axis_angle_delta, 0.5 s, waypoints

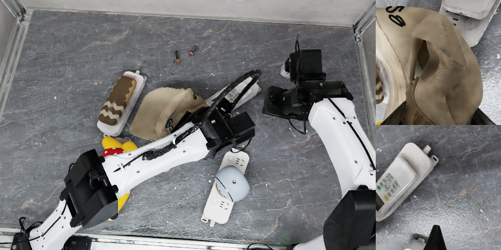R 394 -252 112, 31 13 -94, -10 -98 -17, 0. L 316 -33 86, 42 31 -85, -42 -77 -48, 69. Camera 60 -44 841, 34 2 -94, 6 -100 0

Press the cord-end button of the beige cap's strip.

right position: 0.1 0.0 0.1; rotation: 0.10 -1.00 -0.01 0.3
left position: -0.5 0.9 -1.2; rotation: 0.98 0.17 -0.10 4.0; gripper: 6.5
